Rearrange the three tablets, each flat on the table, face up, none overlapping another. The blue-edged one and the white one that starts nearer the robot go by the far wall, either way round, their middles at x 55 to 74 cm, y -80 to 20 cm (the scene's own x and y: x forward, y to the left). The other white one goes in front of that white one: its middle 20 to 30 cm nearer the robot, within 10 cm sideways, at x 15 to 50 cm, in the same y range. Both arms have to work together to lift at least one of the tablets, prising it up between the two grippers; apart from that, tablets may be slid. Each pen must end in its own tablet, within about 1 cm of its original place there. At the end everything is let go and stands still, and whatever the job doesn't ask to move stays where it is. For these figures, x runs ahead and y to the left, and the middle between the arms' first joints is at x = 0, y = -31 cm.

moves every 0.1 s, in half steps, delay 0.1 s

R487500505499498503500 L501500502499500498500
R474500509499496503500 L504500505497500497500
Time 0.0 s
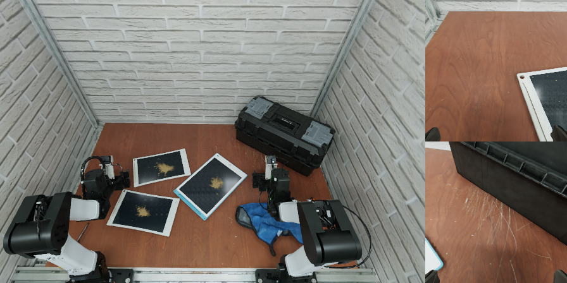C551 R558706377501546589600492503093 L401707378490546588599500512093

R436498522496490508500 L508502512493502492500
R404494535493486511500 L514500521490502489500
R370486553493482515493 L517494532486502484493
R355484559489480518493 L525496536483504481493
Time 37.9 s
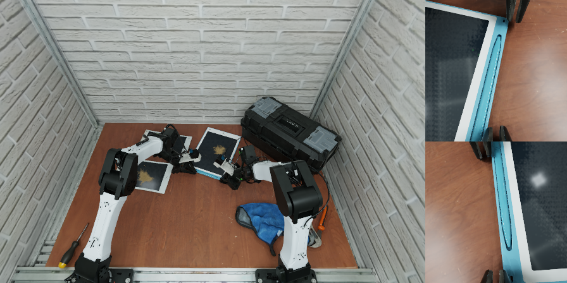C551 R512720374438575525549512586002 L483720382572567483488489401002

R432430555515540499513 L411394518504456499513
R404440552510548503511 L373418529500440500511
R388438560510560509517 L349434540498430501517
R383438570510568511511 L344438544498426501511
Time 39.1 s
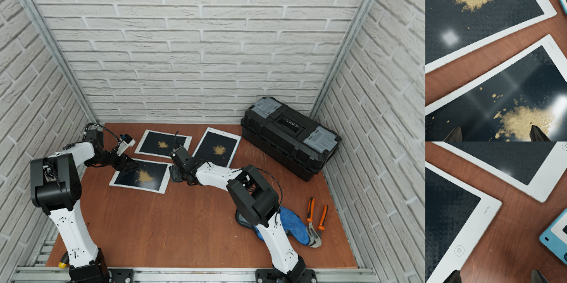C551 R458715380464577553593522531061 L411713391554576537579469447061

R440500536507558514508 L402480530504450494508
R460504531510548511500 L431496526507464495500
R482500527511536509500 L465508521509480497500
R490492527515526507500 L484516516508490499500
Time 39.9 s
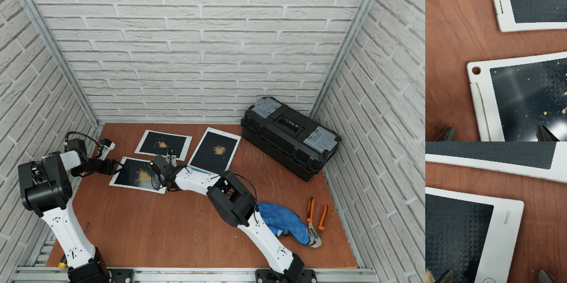C551 R450723381476578558597525506068 L396721392546576546589466469069

R486490520517508507500 L499492509509500501500
R486492520517508507500 L499494504506500500500
R487496517515508507500 L501498502
R488500515513506506500 L500502500
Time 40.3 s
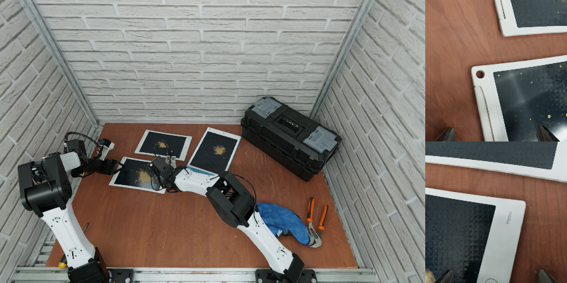C551 R450723381476577560597525506068 L396721393546574549589467468069

R488500515513506506500 L499504498
R489502512510506505500 L501506496
R491502511510506505500 L501506496
R491502511508506504500 L501506496
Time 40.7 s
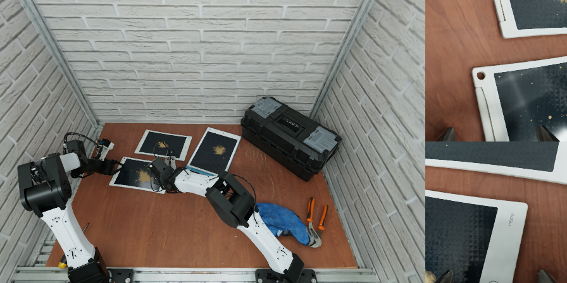C551 R449723381476575561596526506068 L396720393546573550588467467069

R491502511508504504500 L502506495
R491502511508504504500 L502506495
R491502511508504504500 L502506495
R494502508505504502500 L502506495
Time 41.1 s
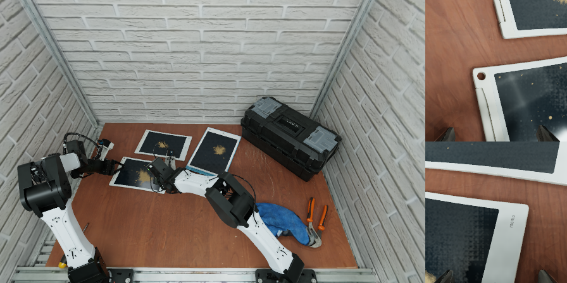C551 R449722382476574563596527506068 L395720393546573550588467467069

R498502507 L502506495
R499504504 L502506495
R501504502 L502506495
L502506495
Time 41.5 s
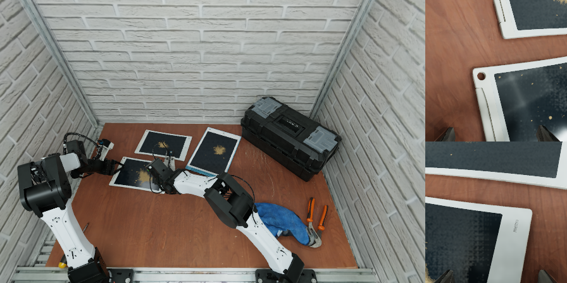C551 R448722382476572565596528505068 L395720393546573551588467467069

L502506493
R502504499 L502506495
R499504498 L506506492
R497504497 L511506490
R489502493 L520506485
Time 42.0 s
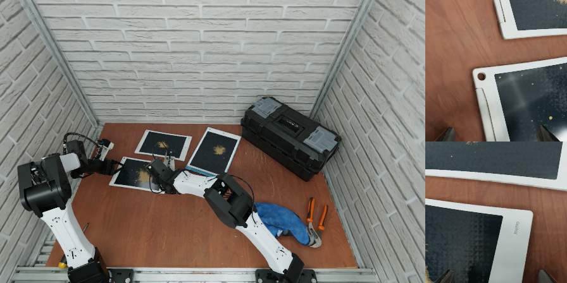C551 R448722383476572565596528505068 L395720393546573551588468467069

R483502489 L531504479
R479502482 L536504475
R476502479 L545502470491498499500
R466494474498492505500 L558502465487500492500
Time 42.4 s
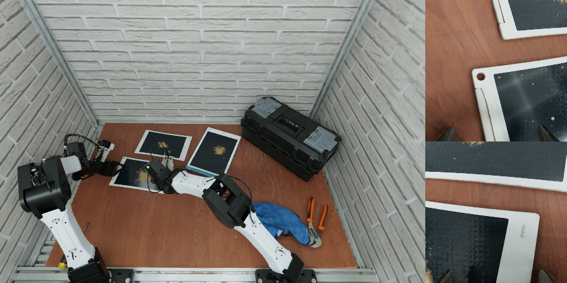C551 R446722383477571566596528504068 L396721392543572554590472466069

R454488471499490509500 L567502462485504486500
R445478468501486515500 L574502462483508482500
R432470469501484521500 L579502460482512479500
R437468471501484521500 L571502461482510479500
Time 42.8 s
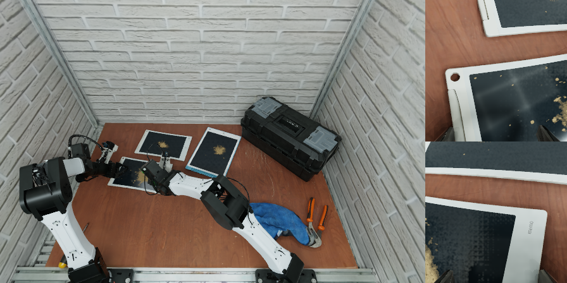C551 R443722382476571566596528505069 L400721391544572554589472465069

R436466474501484521500 L573502460481510477500
R439448470500484523500 L574492457482510479500
R442430467500484525500 L577482452482512479500
R451418458497486527500 L587476440484512478500
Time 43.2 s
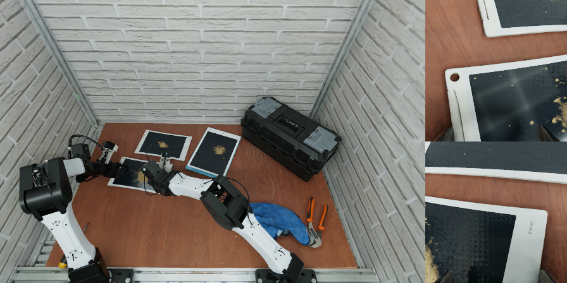C551 R443722382476571566596528505069 L400721391543572554590472466069

R460408446495486527500 L597472430484512478500
R473412429495486527500 L607472418486514477500
R478412419497484528500 L613474418488516479500
R473412423502484531500 L609474424492516477500
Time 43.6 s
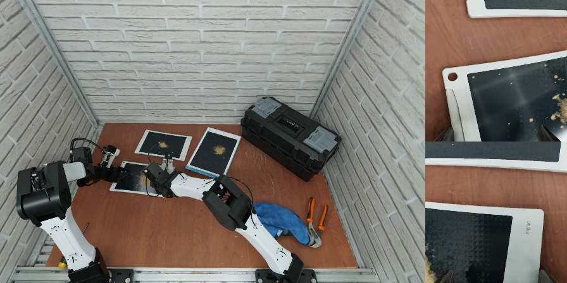C551 R449723375479575563597526502069 L406721382543575551590470468070

R464412432505484534500 L600474434495514479500
R453412451508484535500 L588474448497512480500
R446410461509486537500 L580474457497512480500
R444414473508486535500 L568474470497512480500
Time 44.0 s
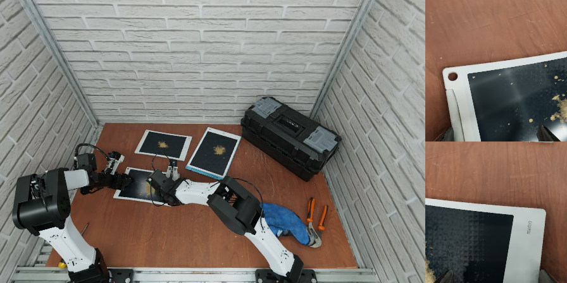C551 R454723368479576562597524502069 L411721375543575550590470468070

R445420481507486533500 L558474478497512480500
R466436487505490526500 L537478489499510484500
R490452489502492518500 L516480497500506487500
R510464492500494511500 L499476504501504491500
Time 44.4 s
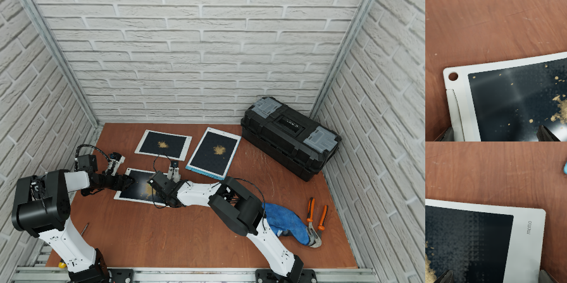C551 R455722367478574563596527503069 L411721375543575550590470468070

R530474496497498503500 L482472510502502495500
R533444497 L486428513
R530414496497498497500 L486386513504500499500
R541394507499502496500 L494360513508502499500
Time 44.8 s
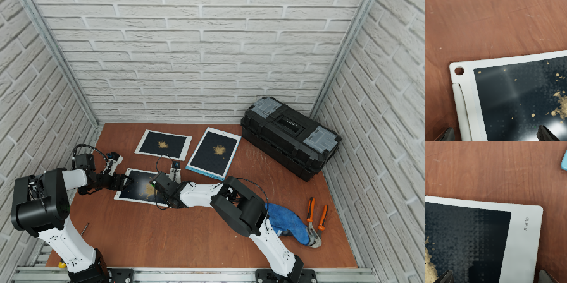C551 R456722366477576561596527503069 L410720374545576547589466470070

R542372524504506501500 L500344511513502502500
R564374556511512502488 L504380499513504500500
R587390580517518500488 L506420487508504499500
R620414600520524495482 L507450477508504499508
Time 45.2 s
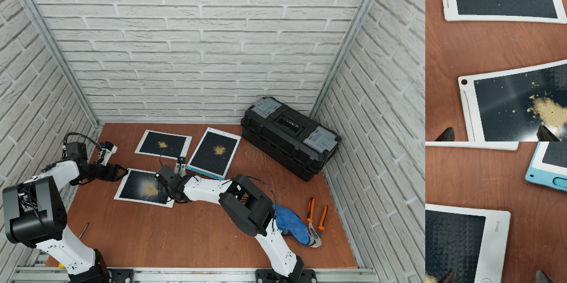C551 R464716369483579559597522498061 L408705375544576548590467470070

R643432607521526488488 L507454477510504499508
R656440609520528485483 L509452476515504501508
R653436612524528485489 L509450478517504500500
R648426614526526484483 L510452480517504500506
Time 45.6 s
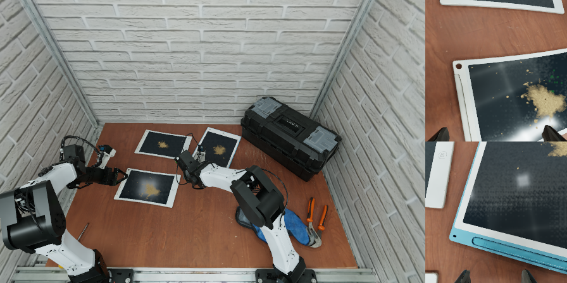C551 R490716387501578562597514482036 L409705369544577545589466472080

R647428612526526484488 L509452482517504500500
R648434614524526483482 L509452482517504500506
R646440616523526481488 L508454480516504499500
R638456617523524479487 L509454482516504499506
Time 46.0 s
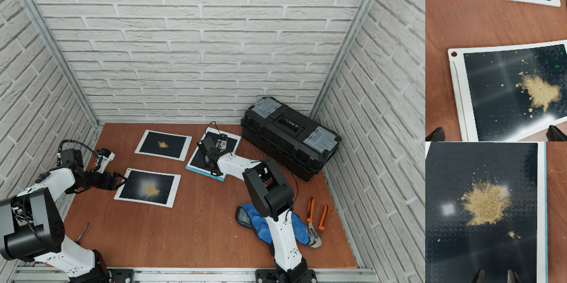C551 R511715400515575565595508469017 L409704365544578546590466472087

R632476611520522478493 L509456484516506499500
R604494587517516481490 L511456490516506499500
R579500568516512484494 L513456494516506499500
R540496543516506490500 L510456499516506499500
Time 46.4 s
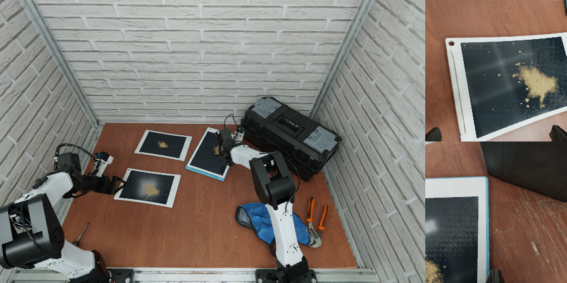C551 R532720414530572563590500457000 L409704361543578545590466472091

R516488533517504494500 L510456503516506499500
R500474523518500498500 L509456507516504499500
R498472518518500498500 L510458509516504499500
R497478510514500497500 L510458509518504498500
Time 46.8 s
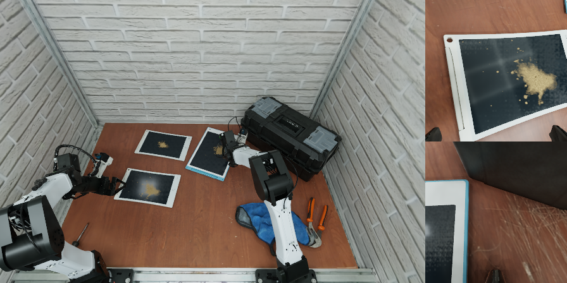C551 R535725417533569564590499455000 L409704360543578545590466472091

R498482505511500496500 L510458509518504498500
R497486503509500497500 L510462509516504499500
R497490499507500495500 L505474509510504499500
R497494497505500496500 L503490508
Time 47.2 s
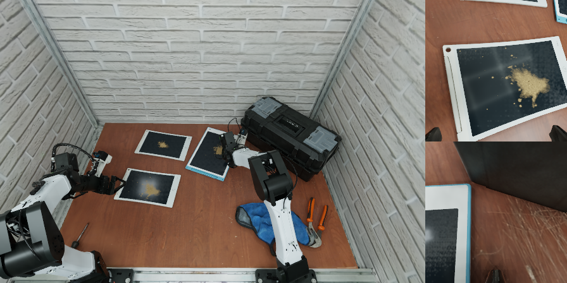C551 R535725418533567566589500455000 L410699360544575549589467469091

R496498495 L500496506
R497500492 L498496507
R497502492 L498498505
R497504491 L498498505
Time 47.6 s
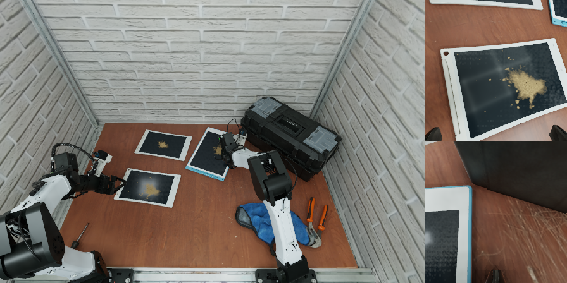C551 R535725418534566567589500454000 L410698360546574550589467468091

R497502492 L498498505
R497502492 L498498505
R497502491 L497500503
R497502491
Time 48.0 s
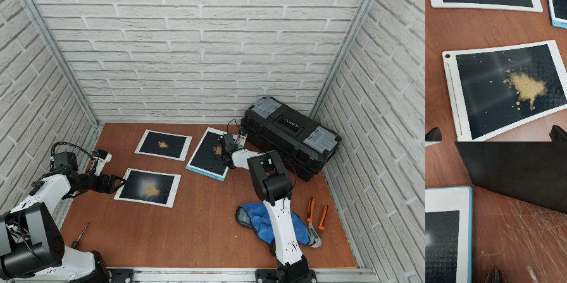C551 R535725418534565568589501454000 L410698361545574550589468467091

R497502492 L500504500
R497502492 L499504498
R497502492
R497504492
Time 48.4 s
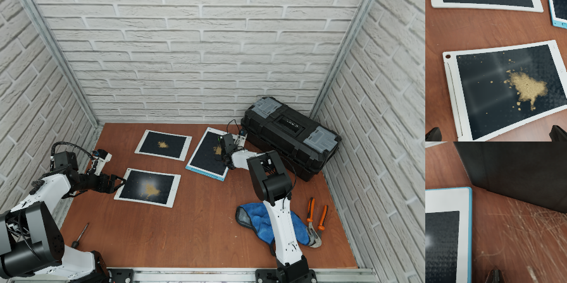C551 R535725418535564568589501454000 L410698361545574550589468467091

R497504492
R497504492
R497500492
R497496492
R495496498
R492496501
R481494519
R470492536
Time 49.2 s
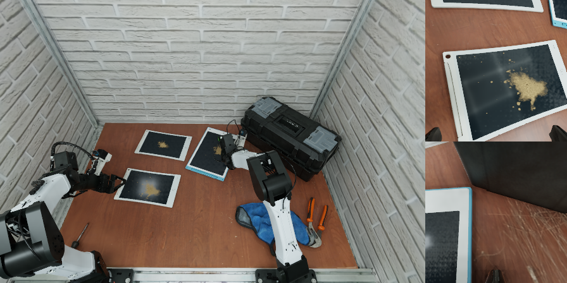C551 R535725418535565568589500454000 L410698361545574550589468467091

R464492549
R467492552
R470492548
R472492548
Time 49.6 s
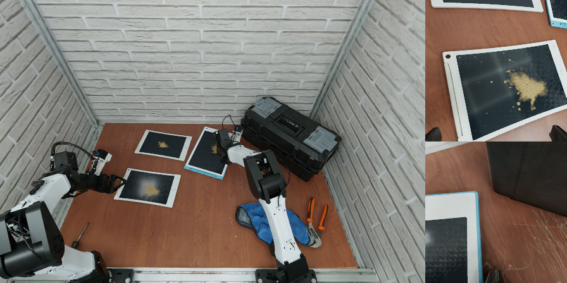C551 R530725425534566567589499455000 L410698361545574550589468467091

R473492545
R475492543
R480492534
R484492527
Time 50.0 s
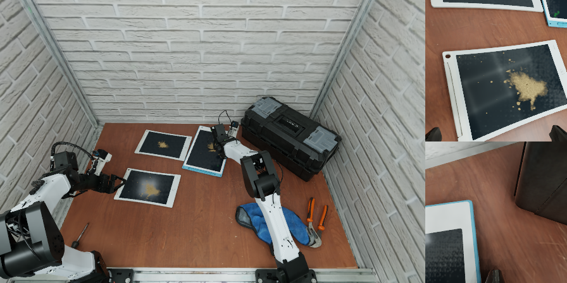C551 R526725431535566567590498456000 L410698361545574550589468467091

R489492517
R490492514
R497488503506500504500
R502486493506500504500
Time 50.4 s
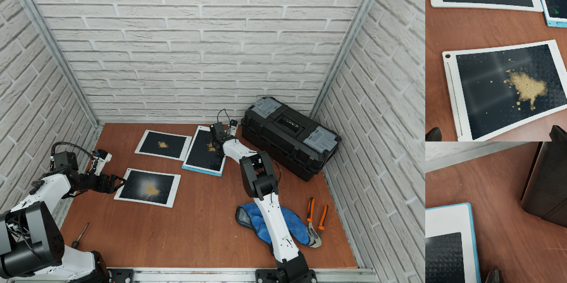C551 R526725432535566566590497456000 L410698361545574550589468467091

R506484485506500504500
R509480482
R508480487
R506480492
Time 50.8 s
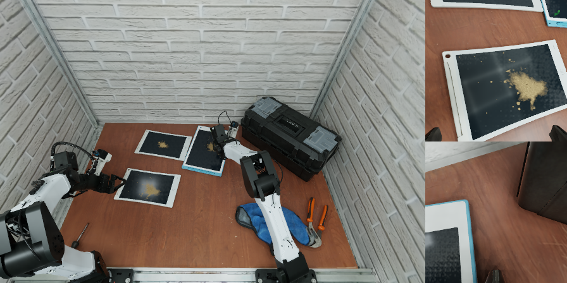C551 R526725430534565568590499456000 L410698361545574550589468467091

R505482496
R506482498
R506482498
R506482498
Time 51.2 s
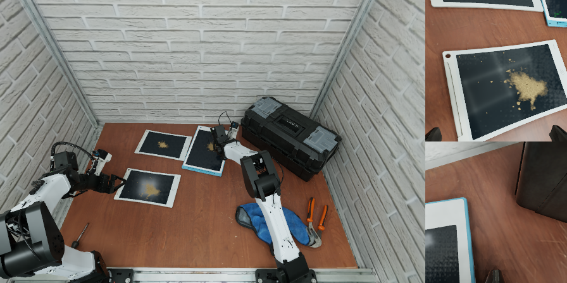C551 R527725430534565568590500456000 L410698361545574550589468467091

R506482498
R504482499
R505482502
R502482506
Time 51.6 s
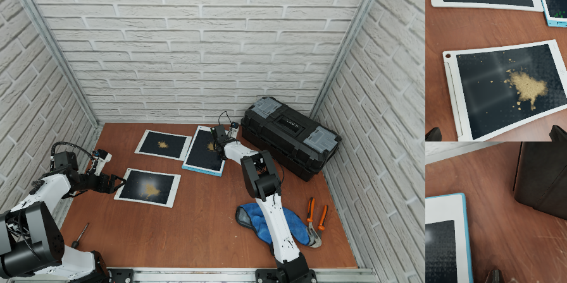C551 R527725428534567566590498456000 L410698361545574550589468467091

R501482508505502502500
R499482509507502502500
R500484511507502502500
R499484509507502502500
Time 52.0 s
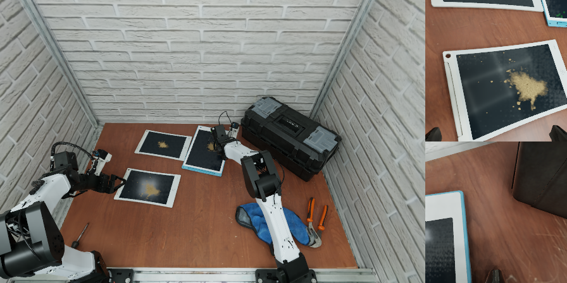C551 R527725428534567566590498456000 L410698361545574550589468467091

R500484511507502502500
R499484509506502500500
R499484509506500500500
R499484509
R500484511
R499486509
R501486508
R500486506
R499490504
R501494502
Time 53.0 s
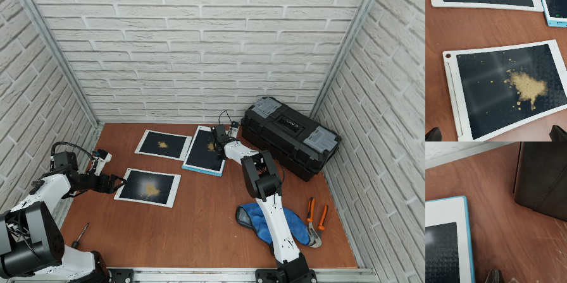C551 R527724429533566567590500456000 L410698361545574550589468467091

hold
hold
hold
R501488497 L513502508501500502500
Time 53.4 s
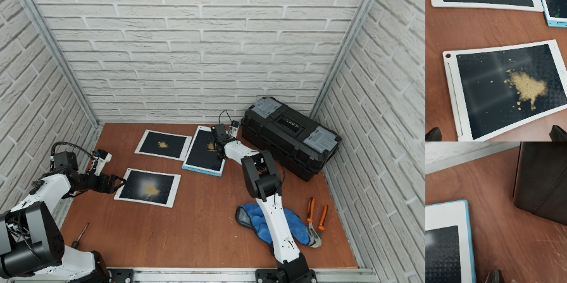C551 R527723429533565568590500456000 L410698361545574550589468467091

R502474493498500501500 L524504515
R504434486494500502500 L556508540505500507483
R507398477492500503500 L583510562508498510483
R508360468491500503500 L611512588512496515470
R508336461489500506500 L620510607514490516479
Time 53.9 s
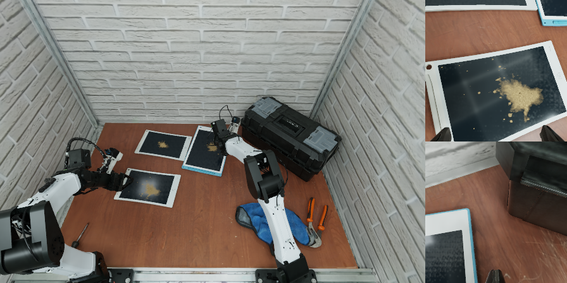C551 R527712428534566568590499456000 L420701365545576548588471463070

R513332451483498506500 L620508621517486519470
R518346441476496504500 L619494636524484519480
R543384428464486500500 L619488647527482518470
R567420419454476495500 L622490644529482517480
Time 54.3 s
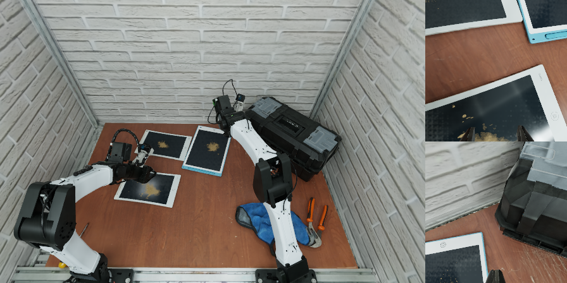C551 R528674425530564571590505457000 L446708380537580547590483459026

R607470412444462486500 L610506627526484514480
R627494414440448481500 L595518609524484513490
R639518412440436474500 L562526580520486508490
R638534416441426472500 L537528559518488504500
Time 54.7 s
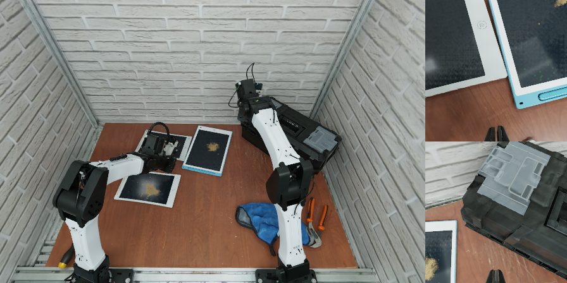C551 R551663413526575561595489472000 L463716395529580553591494460000

R633546420445420468500 L518518538515490501500
R629546426448416467500 L511510530516492497500
R627544428453416463500 L512502521513494495500
R628538430457416462500 L511502513511494496500
